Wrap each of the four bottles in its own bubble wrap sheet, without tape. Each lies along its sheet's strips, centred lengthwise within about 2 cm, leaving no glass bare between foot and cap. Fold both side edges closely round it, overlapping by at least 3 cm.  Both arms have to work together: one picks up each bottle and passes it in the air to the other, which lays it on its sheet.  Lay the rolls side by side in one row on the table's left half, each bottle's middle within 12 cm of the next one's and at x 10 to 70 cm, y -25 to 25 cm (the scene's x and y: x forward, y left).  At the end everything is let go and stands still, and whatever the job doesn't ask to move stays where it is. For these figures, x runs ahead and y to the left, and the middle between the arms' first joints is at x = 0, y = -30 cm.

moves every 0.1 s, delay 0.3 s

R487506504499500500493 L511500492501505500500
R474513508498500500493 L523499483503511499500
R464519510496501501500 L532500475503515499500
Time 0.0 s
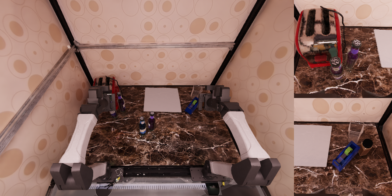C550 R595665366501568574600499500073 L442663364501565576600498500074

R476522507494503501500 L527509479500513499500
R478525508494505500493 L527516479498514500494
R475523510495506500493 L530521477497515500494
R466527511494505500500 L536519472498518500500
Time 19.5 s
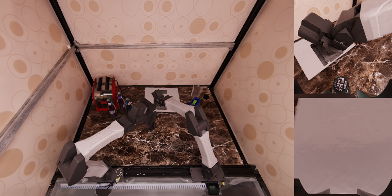C550 R529715396503580559600499495052 L511675352560551561572500430056

R502509495497499499500 L503498508501498499492
R502509495497499499500 L503498507501498499505
R502509495497499499500 L503498507
R502509495497499499500 L503498505
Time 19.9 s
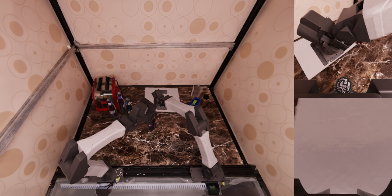C550 R529715396503580559600499495052 L511676353559552562572501431032

R502509495497499499500 L502496504
R502509495497499499500 L502495504501499499482
R502509495497499499500 L502494503501499499482
R502509495497499499500 L502494502501500499490
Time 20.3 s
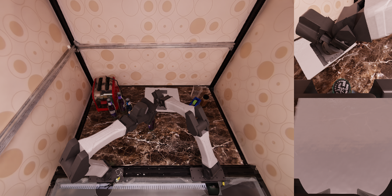C550 R529715396503580559600499495052 L512677353559552562572500431035

R502509495497499499500 L502494502501500499491
R502509495497499499500 L502494501501500499491
R502509495497499499500 L501494501
R502509495497499499500 L501494501
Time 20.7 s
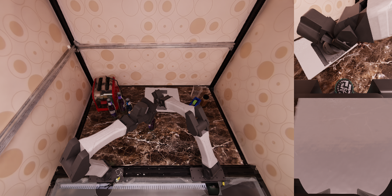C550 R529715396503580559600499495052 L512677354558552563573500432027

R502509495497499499500 L501494500
R502509495497499499500 L501494500
R502509495497499499500 L501494500
R502509495497499499500 L501495501
R502509495497499499500 L501495501
R502509495497499499500 L501495501
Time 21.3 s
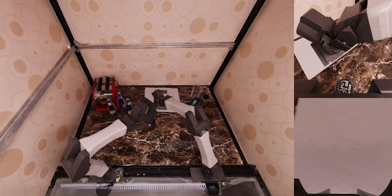C550 R529715396503580559600499495052 L512677354558553562573500432027

R502509495497499499500 L501495501
R502509495497499499500 L501495501
R502509495497499499500 L500495501
R502509495 L500496501
R502509495 L500497501
R502509495 L500497500
R502509495497499499500 L500497500
R502509495497499499500 L500497500
R502509495 L500497500
R502509495497499499500 L500497500
R502509495 L500497500
R502509495 L500497500
R502509495497500499500 L500497500
R502509495497500499500 L500498500
R502509495 L500498500
R502509495 L500498500
R502509495
R502509495497499499500
R502509495497499499500
R502509495497499499500
R502509495497499499500
R502509495497499499500
R502509495497499499500
R502509493 L500484500
R501510491497499499500 L500469500
R501511489497499499500 L498458501
R501511487497499499500 L497454502
R500511486496499499500 L485463501501497499490
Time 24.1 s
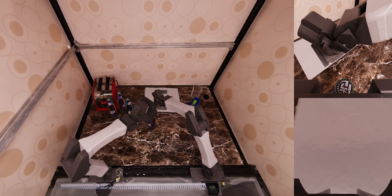C550 R529715396503580560600500495052 L512675354558553562573500432027

R500511484495499498500 L474474501500494500490
R499511483495499498500 L464483500499492501490
R499511481495500499500 L458486503498490501490
R499511483495500499500 L469491504499492501490
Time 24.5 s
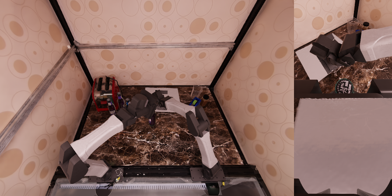C550 R529715396503579561600500495052 L511659354559550564574500432027

R498511483495500499500 L470489504500492501490
R498511483495500500500 L468488503499492501490
R498511484495500500500 L473494502498494501490
R497511483495500500500 L471490503499494500490
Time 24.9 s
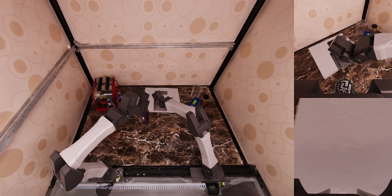C550 R529715394503579561600499496052 L500653353552550569579501439027

R496511482495500500500 L468489502498493501490
R496511483495500500500 L475494501498495501490
R495511479495499501500 L473491501499495501490
R494511474494498501500 L470490501498495501490
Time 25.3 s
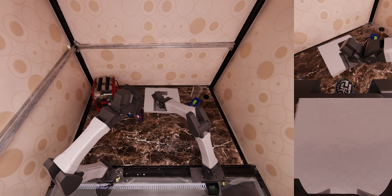C550 R529715393504580561600499496052 L490648354547550573584501446027

R494510475494498501500 L475495501498496502490
R493508476494498501500 L473492502499495501490
R494506475495498502500 L470491501498495501490
R495504479495499502500 L476496501497496502490
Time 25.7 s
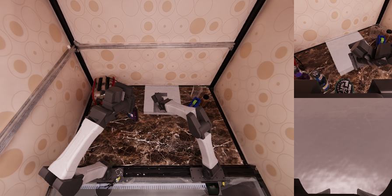C550 R529716389504580560600498497052 L481643353541550576588500453027

R493504476495498501500 L487500502
R492503472495498501500 L497505502
R490503459493498501500 L499510502497502502490
R489502452493499501500 L500511502497502502490
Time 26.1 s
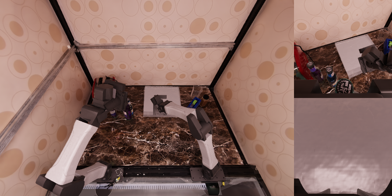C550 R528717384503581558600498498052 L472638353535549580592500460027

R488501450493499501500 L501511501496502502490
R489500450493500501500 L500511502496502501490
R490499450493501501500 L500510502497501501490
R490499451494501502500 L500508504
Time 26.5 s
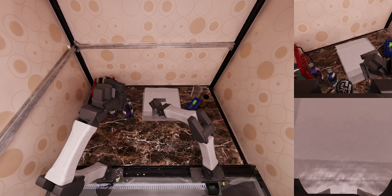C550 R525717374502584555600498500052 L472637353535549580591500459027

R490498451494501502500 L501508503
R490498451494501502500 L501508503
R492497466496502502500 L500507503
R492497466496502502500 L500505502
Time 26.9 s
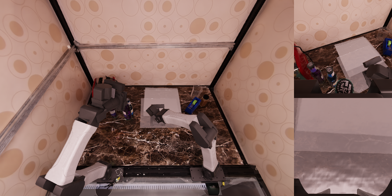C550 R522717359502587550600497501052 L472638353536550579591500458027

R493498462496502501500 L500504501
R493497465496501501500 L500504500
R492497462496501502500 L500504500
R493498460496501502500 L500504500
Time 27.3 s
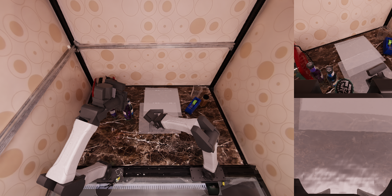C550 R520718347502589546600497500052 L472638354536551578591500458027

R493497465496501502500 L500502499
R492498462495501502500
R492498459495502502500
R493498464495502502500
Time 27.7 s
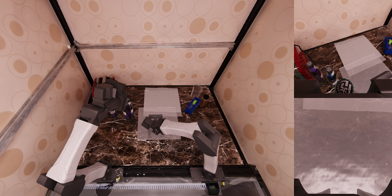C550 R518718336502590543600497501052 L472639354536551578591500458027

R491498461495502502500
R492498459495502502500
R493498463495501502500
R493498466495501502500
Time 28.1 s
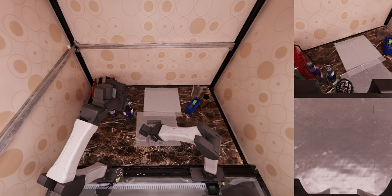C550 R515718325502591541600497501052 L472639354536551578591500458027

R494498469495502502500
R494498470496502502500
R494498471496501502500
R495499474496501502500
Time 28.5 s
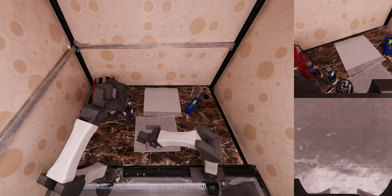C550 R513718316502592538600497501052 L472639354536551578591500458027

R495499475496501502500
R495491480497501504500
R496484486497501506500
R496479491498501507500
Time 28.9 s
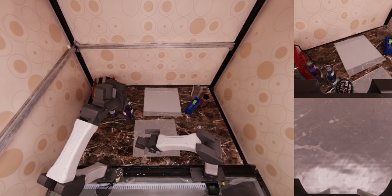C550 R512718309502593537600497501052 L472639354536551578591500458027

R494479495499501507500
R492476499501501508500
R490473501503501509500
R490471502503501510500
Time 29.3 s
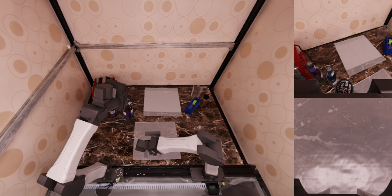C550 R513718304502594533600498500052 L472639354536551578591500458027

R490471503504501510500
R491472503504500509500
R491472503504500509500
R491474503503500508500
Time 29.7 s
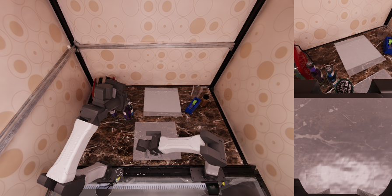C550 R512715304499594533600501500052 L472639354536551578591500458027

R492477503503500507500
R493479503503500506500
R493479503503500506500
R493479503503500506500
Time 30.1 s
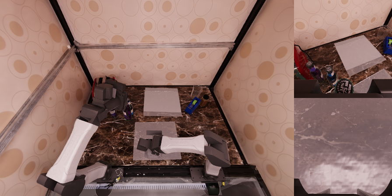C550 R512713304496594533600504500052 L472639354536551578591500458027

R492479503503500507500
R492482503503500506500
R494488503503500504500
R495494503
R495496503
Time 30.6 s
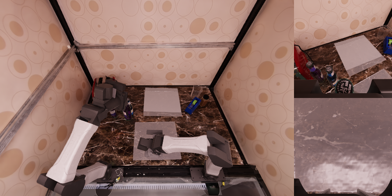C550 R511710304494594534600507500052 L472639354536551578591500458027

R496496504
R496496503
R498498502
R498498501
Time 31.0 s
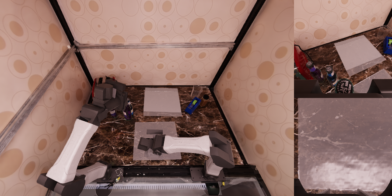C550 R511708304492593535600508501052 L472639354536551578591500458027

hold
hold
hold
hold
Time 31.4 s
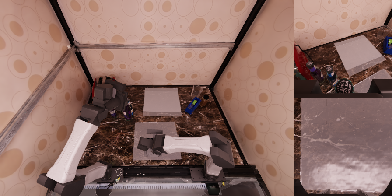C550 R510708304491593536600509500052 L472639354536551578591500458027

R506488511511496504506
R512477522522491508506
R523470529531487509506 L518500500500504500490
R533473532535486504500 L537500500500508500490
R537479534537486500505 L552500501500511500490
R539483534538486497500 L559499505499512499490
